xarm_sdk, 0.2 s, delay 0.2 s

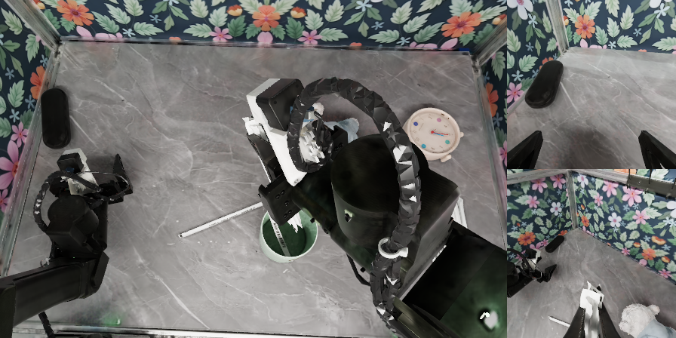R 310 0 407, 68 61 -40, 67 -75 0, 12. L 374 353 90, 92 26 -29, 25 -97 -6, 96. Camera 156 0 762, 31 2 -95, 4 -100 -1
right.set_servo_cartesian([309.7, 0.2, 407.5, -179.9, -66.4, 41.6])
right.set_gripper_position(107)
left.set_servo_cartesian([373.6, 353.5, 89.8, -168.6, -72.6, 3.8])
left.set_gripper_position(850)

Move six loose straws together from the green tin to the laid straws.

right.set_servo_cartesian([301.9, -87.1, 401.7, -180.1, -66.5, 42.2])
right.set_gripper_position(89)
left.set_servo_cartesian([373.6, 353.6, 90.0, -168.6, -72.6, 3.8])
